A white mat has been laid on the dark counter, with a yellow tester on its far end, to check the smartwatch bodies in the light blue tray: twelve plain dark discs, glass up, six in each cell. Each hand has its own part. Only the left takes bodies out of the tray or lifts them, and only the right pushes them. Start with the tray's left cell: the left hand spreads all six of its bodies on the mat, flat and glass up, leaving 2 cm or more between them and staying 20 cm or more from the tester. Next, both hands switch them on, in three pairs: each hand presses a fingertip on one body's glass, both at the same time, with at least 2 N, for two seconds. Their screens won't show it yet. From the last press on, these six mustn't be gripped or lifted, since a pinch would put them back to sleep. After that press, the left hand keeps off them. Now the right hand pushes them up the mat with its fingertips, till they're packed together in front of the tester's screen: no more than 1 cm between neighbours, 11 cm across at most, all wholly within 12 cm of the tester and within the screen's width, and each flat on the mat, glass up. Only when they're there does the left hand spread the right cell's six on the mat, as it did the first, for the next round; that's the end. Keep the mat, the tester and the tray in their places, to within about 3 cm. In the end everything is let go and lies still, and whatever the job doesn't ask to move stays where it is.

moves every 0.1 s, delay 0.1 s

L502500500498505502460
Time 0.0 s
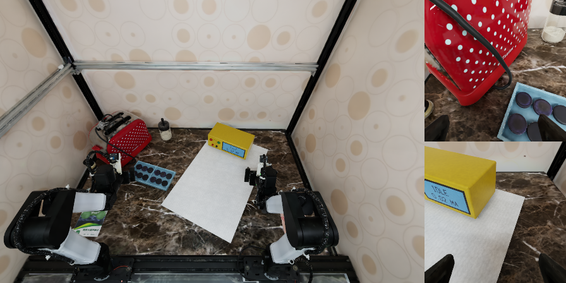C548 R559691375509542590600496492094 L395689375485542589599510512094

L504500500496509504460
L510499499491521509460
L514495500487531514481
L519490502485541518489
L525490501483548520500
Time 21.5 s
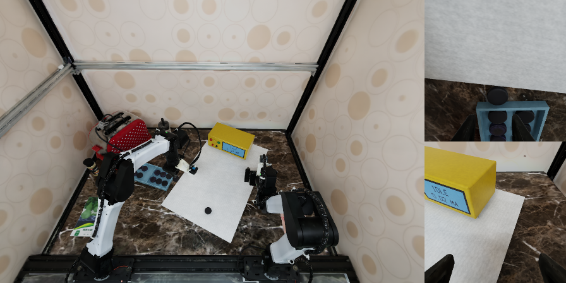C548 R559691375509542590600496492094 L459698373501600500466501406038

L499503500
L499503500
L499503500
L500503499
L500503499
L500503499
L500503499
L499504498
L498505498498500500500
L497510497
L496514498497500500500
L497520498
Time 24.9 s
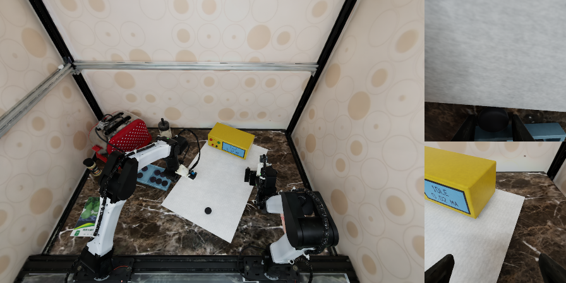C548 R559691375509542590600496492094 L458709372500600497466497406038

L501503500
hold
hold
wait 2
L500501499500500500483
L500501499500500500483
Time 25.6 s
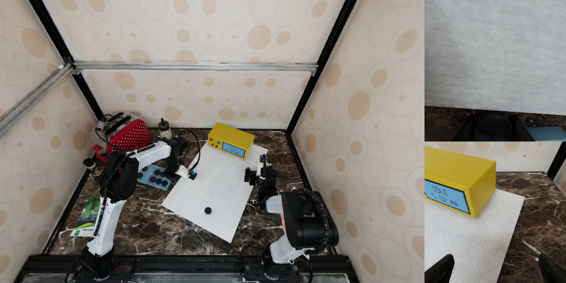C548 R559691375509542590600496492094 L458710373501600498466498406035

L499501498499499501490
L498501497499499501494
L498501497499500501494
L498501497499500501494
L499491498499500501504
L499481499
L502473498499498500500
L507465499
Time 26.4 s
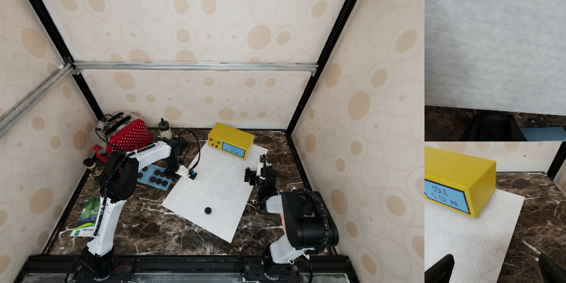C548 R559691375509542590600496492094 L458710373501600498466498406028

L529466498501490496500
L550468493502483493500
L575477484501476490500
L589486479500470488500
L594494478498465487500
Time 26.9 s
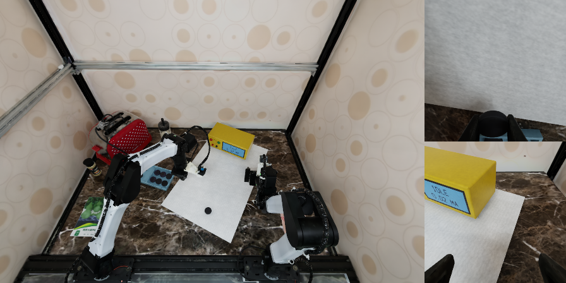C548 R559691375509542590600496492094 L469701370505600498476500403028

L593497481498462486500
L578501489500465487500
L564504494501469488500
L541507502502477490500
L526509509503484492500
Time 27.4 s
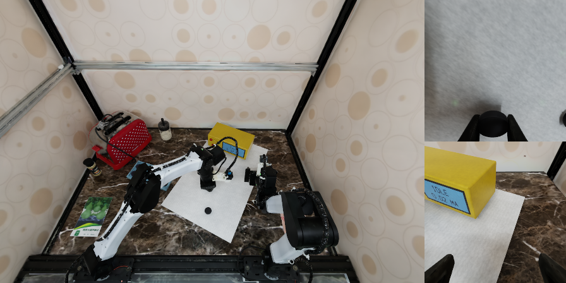C548 R559691375509542590600496492094 L501705357515599498508496400028

L515505514504490493500
L510505513503494495500
L508502511503496496516
L508500511503497496516
L507500510503497497511
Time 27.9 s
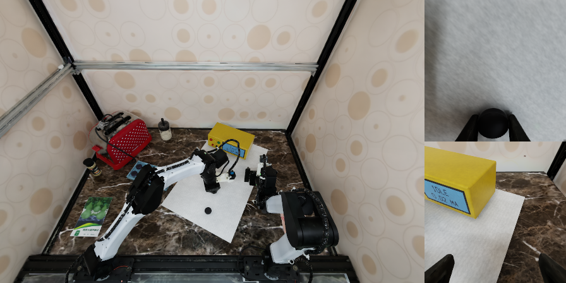C548 R559691375509542590600496492094 L506709357520598500520496402037

L505500510503498498500
L505500510503498498500
L505500510503498498500
L505500510503498498500
L504500509503499498500
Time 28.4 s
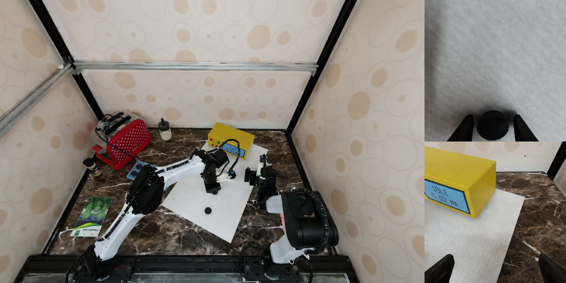C548 R559691375509542590600496492094 L506709357521598500521496402043

L503500507
L501500505
L499500503
L499500502
hold
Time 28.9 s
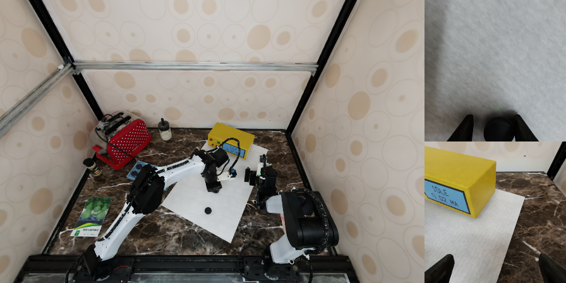C548 R559691375509542590600496492094 L508709359523597502522497402043

hold
L498500499
L498500499
L498500499
L498500499
L498500499
L498500499
L498488499
L498476499
L498461499
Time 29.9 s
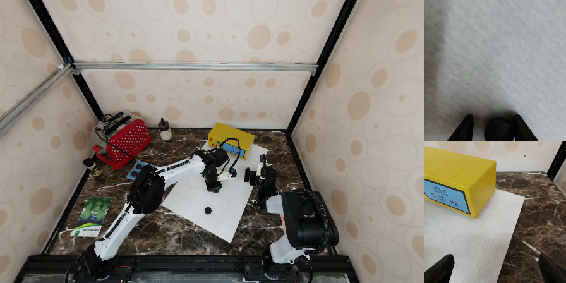C548 R559691375509542590600496492094 L507709360522597503522498402043

L500448498
L491456498499502500493
L480470496498503503493
L452486498497507507500
L434487503499511508500
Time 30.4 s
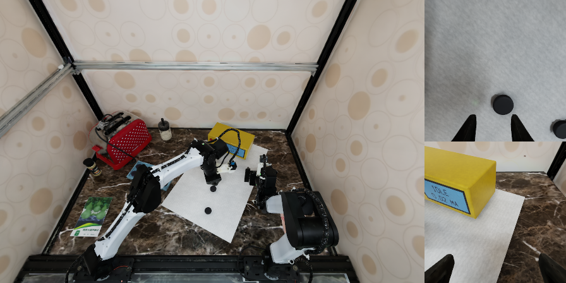C548 R559691375509542590600496492094 L505698362521598503522499402037

L420481507501514507500
L420470514504517504500
L423466516507519503500
L425470516507521503500
L424476513506522505500
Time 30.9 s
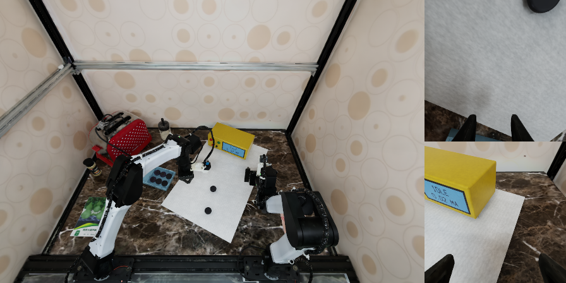C548 R559691375509542590600496492094 L471699367506600496512495401037

L423479513505523506500
L421480513505523506500
L421479513505523507500
L421479513505523507500
L421479513505523507500
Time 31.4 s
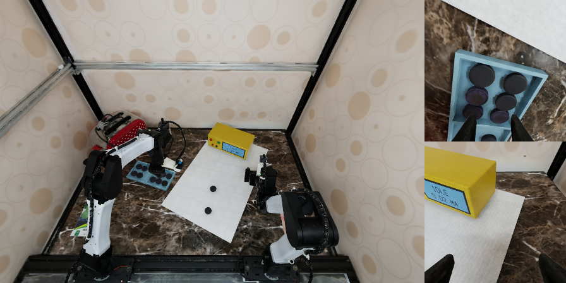C548 R559691375509542590600496492094 L437699374496600496494496400037

L423484512504523507500
L425489512504522508500
L444498509504520506500
L462505507504517505500
L484509505504513503500
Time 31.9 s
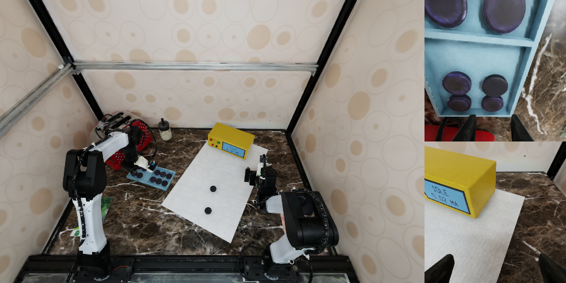C548 R559691375509542590600496492094 L405701378486599498477495403037

L498512505504510501500
L505509504504507499500
L506507502503505499500
L507503501502504499500
L507500499501503499500
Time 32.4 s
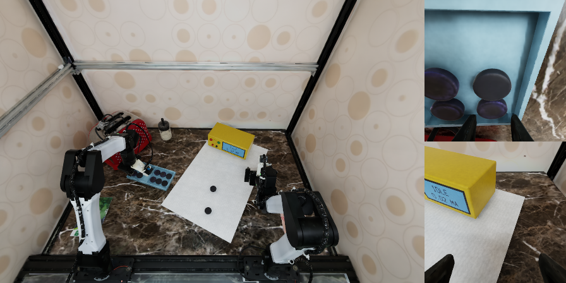C548 R559691375509542590600496492094 L401706380484599502470497405037

L507499498
L506499496
L506499495
L506499495
L506498496
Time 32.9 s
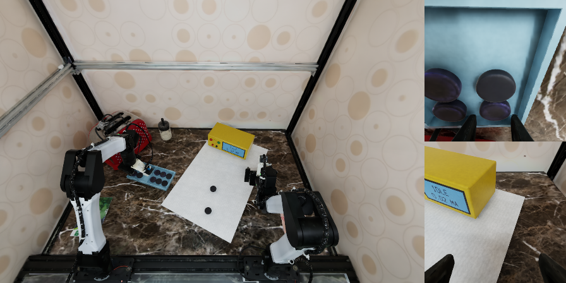C548 R559691375509542590600496492094 L401707380484599503469498405037

L505496498
L504496499
L502495499
L501495500
L501495500
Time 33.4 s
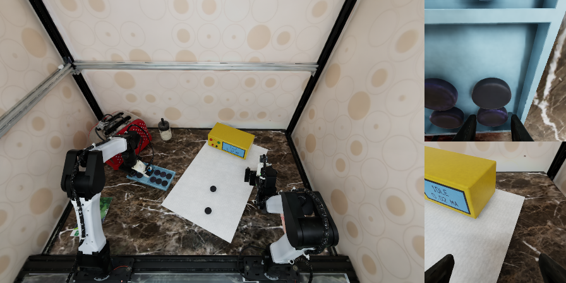C548 R559691375509542590600496492094 L402707379484599502467497405037

L501495500
L501495500
L501495500
L501496500
L501497500
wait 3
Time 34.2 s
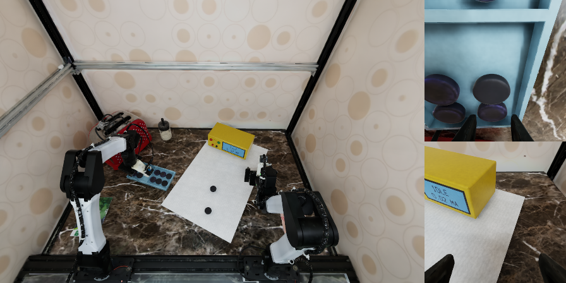C548 R559691375509542590600496492094 L402706379484599503467497405037

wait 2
L500503501
L500506501
L500508501
L500511501
L500511501
L500510502
L500508503
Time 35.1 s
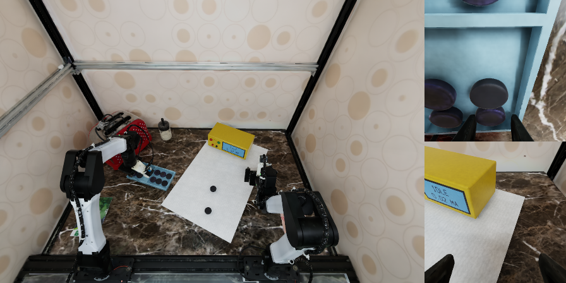C548 R559691375509542590600496492094 L402707379484599502467497406037

L500507503
L500507502
L500507502
L500507502
L500506501
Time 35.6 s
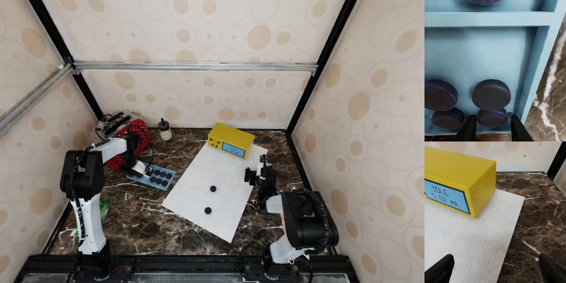C548 R559691375509542590600496492094 L402708379484599504467498406037

L500506500
L500506499
L500506498
L500505498
L500503498
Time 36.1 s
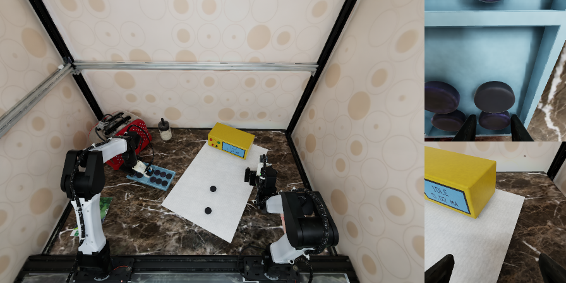C548 R559691375509542590600496492094 L402709380484599504467499406037

hold
hold
L500501499500500500485
L500501499500500500485
L499501498499500500491
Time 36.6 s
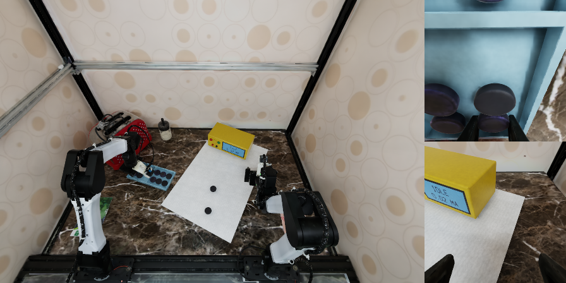C548 R559691375509542590600496492094 L403709380484599504467499406029

L499501498499500500494
L499501498499500500494
L499501498499500500494
L499491499499500500504
L499481500
L503473499
L506467500
L525468494
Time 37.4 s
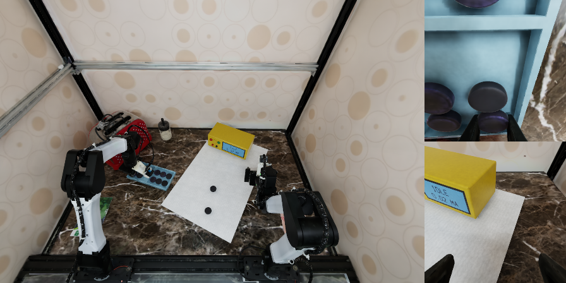C548 R559691375509542590600496492094 L403707378484599501467495406028

L543470485503501500500
L564472476505502499500
L574474468505501499500
L577477466505499499500
L576481467505497499500
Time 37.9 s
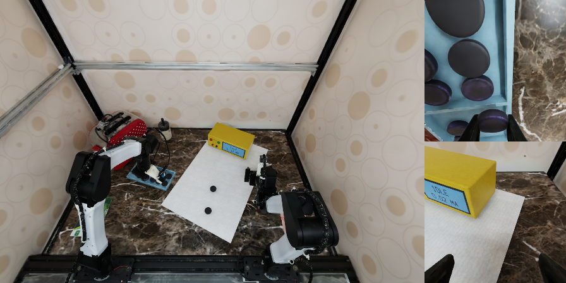C548 R559691375509542590600496492094 L421704370484599500460493408028

L575483467505496499500
L575483466505495498500
L575482466505495498500
L577482468505495497500
L579487471504495497500
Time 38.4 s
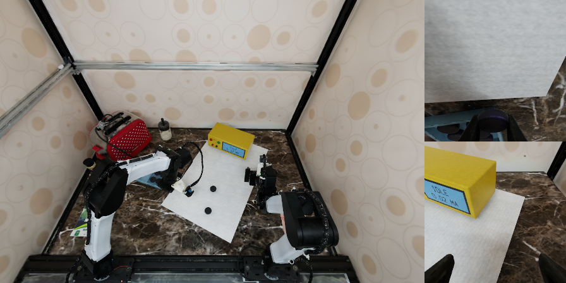C548 R559691375509542590600496492094 L457702352483598503454495411028

L578494470503495498500
L563504473501494499500
L549509478501494499500
L527512489501494499500
L513513499502494499500
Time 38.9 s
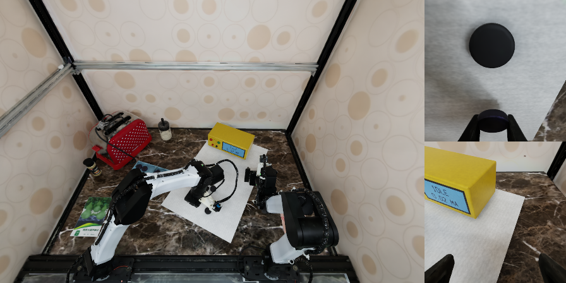C548 R559691375509542590600496492094 L484705339483599504452496413028

L506508506503495498500
L506505507503496497500
L505502507503497497516
L505501506503498498516
L505500507503498497512
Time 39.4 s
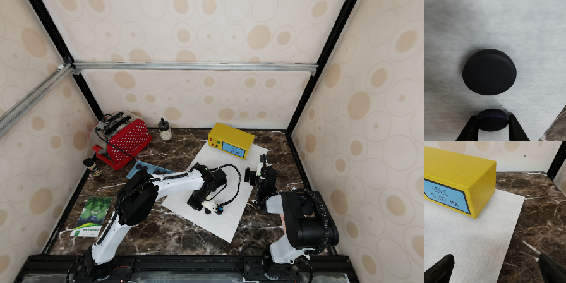C548 R559691375509542590600496492094 L485709337482598502455494411037

L506501511504498496500
L507501511505498496500
L507501511505498496500
L507501511505498496500
L507501511504498497500
L506501511504498497500
L506501511504498497500
L507501511504498497500
L506501510504499497500
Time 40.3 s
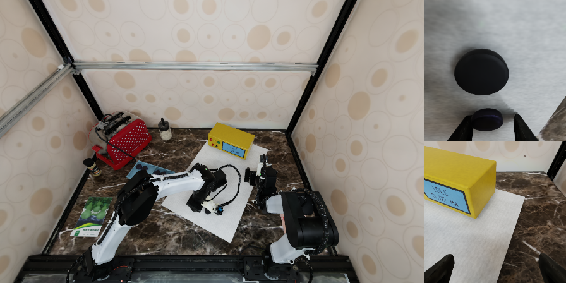C548 R559691375509542590600496492094 L485709336481598502455493411043

L506501510504499497500
L506501510504499497500
L506501509504499497500
L507501509504499497500
L506501509503499497500
L506501509503499497500
L506501509503500497500
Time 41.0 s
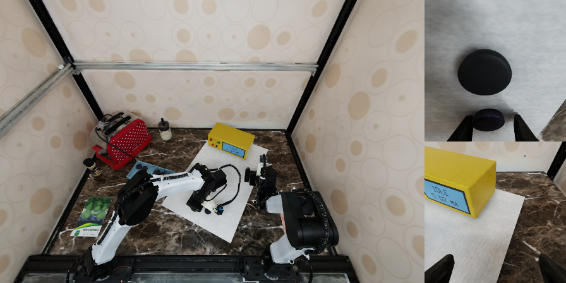C548 R559691375509542590600496492094 L485709337482598502456494410043

L506501509503500497500
L506501509503500497500
L506501508503500497500
L506501508503500497500
L505501508503500497500
L505501508503500497500
L505501508503500497500
L505501507502500497500
L505501507502500497500
L505501507502500497500
L504501507503500498500
L504501507503500498500
L504501507502500498500
L504501507502500497500
L504501506502500498500
L504501507502500498500
L504500507502500498500
L504500506502500498500
L504501506
L504501506
L503500506
L503500506
L503500505
L503501505
L503500505
L503501505
L503500505
L503489505
L503478505
L501466507
L497456505
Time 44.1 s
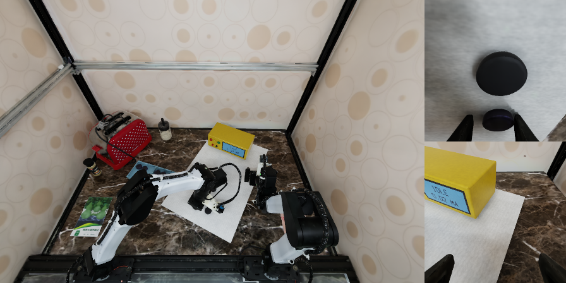C548 R559691375509542590600496492094 L486709339484599505456497410043

L474462511499500501493
L454470518499499503493
L430475530498499503495
L420476539499499502500
L418477545501501500500
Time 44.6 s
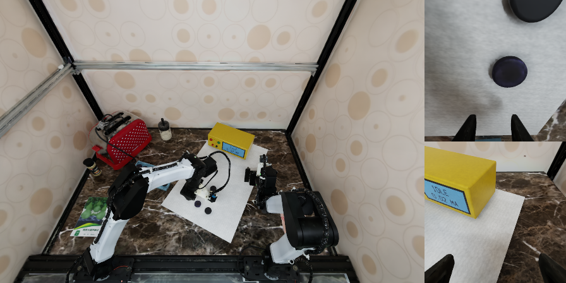C548 R559691375509542590600496492094 L474703349484599503462497407037

L420478546502503499500
L422479545502505499500
L423480545502505500500
L423481545501506500500
L424481545501506501500
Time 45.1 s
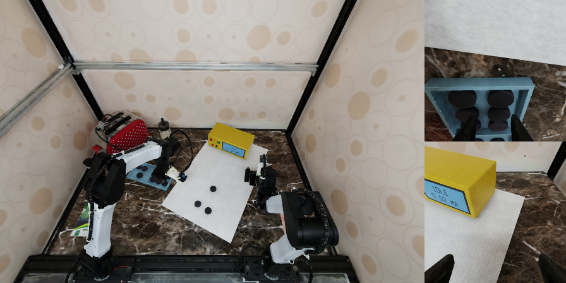C548 R559691375509542590600496492094 L440703370485599502470497405037

L428483547501506501500
L430491543499506501500
L447501528496506502500
L462506515495506501500
L484509501494507501500
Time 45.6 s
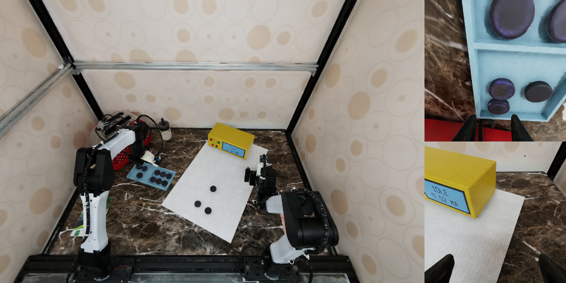C548 R559691375509542590600496492094 L410702391485599507473503404037

L498510496495507501500
L504507496497506500500
L504505495498505500500
L504502493497504500500
L504501491496503500500
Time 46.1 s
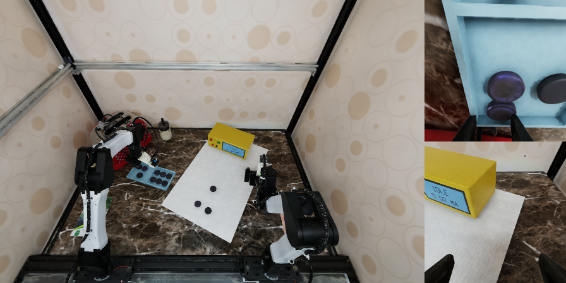C548 R559691375509542590600496492094 L406706392485599506470501405036

L504501490496503500500
L504500490496503500500
L504501490496503500500
L504501490496503500500
L504501490496503500500
L504500490496503500500
L504500490495503500500
L504500490495503500500
L504500491496502500500
L504500492496502500500
L504500492496502500500
L504500492496502500500
L504501492496501500500
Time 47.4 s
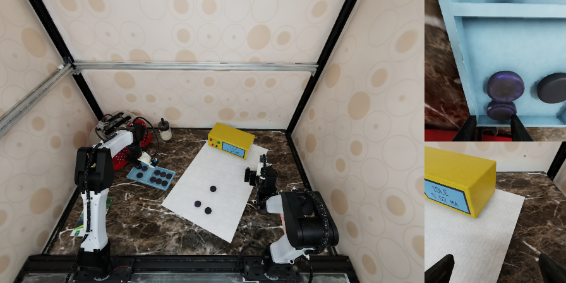C548 R559691375509542590600496492094 L406706392484599506469501405036

L504501492497501500500
L503500493497501499500
L502501494497500499500
L501501494
L501501494
